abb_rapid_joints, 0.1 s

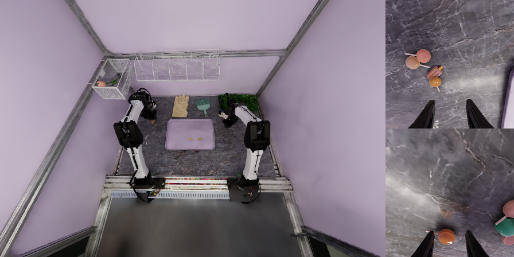R joints 6 129 99 -60 0 -33, 427 -259 21, 0 0 -100, 62 -79 0, 42. L joints 5 133 117 -70 1 13, 466 341 69, 6 -3 -100, -14 -99 2, 38. Camera 0 0 850, 44 3 -90, 1 -100 -3
T_ROB_R: MoveAbsJ [6.4,128.6,98.9,-60.2,0.5,-33.1], vmax, fine, tool0;
T_ROB_R: g_MoveTo 41.7;
T_ROB_L: MoveAbsJ [5.0,132.7,117.1,-70.2,1.5,12.8], vmax, fine, tool0;
T_ROB_L: g_MoveTo 38.4;

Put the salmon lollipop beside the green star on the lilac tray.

T_ROB_R: MoveAbsJ [6.1,125.2,97.5,-59.7,0.4,-45.6], vmax, fine, tool0;
T_ROB_R: g_MoveTo 42.1;
T_ROB_L: MoveAbsJ [7.0,136.4,120.3,-71.0,0.1,8.4], vmax, fine, tool0;
T_ROB_L: g_MoveTo 38.6;
